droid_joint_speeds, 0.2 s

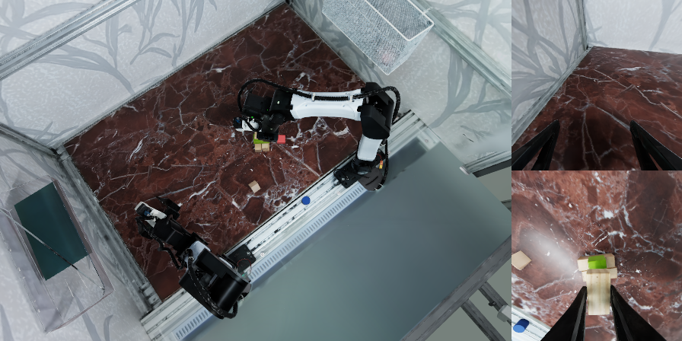R joints 39 102 79 -55 -1 -11, 292 -71 96, 15 13 -98, 76 -65 3, 28. L joints 17 77 7 47 0 0, 312 395 70, 88 26 -40, 29 -96 0, 92. Camera -10 188 1064, 21 -16 -96, -60 -80 0

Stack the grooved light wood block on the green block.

[-0.04, 0.02, -0.07, 0.10, -0.05, -0.23, 0.82, 0.00, 0.00, 0.00, 0.00, 0.00, 0.00, 0.00]
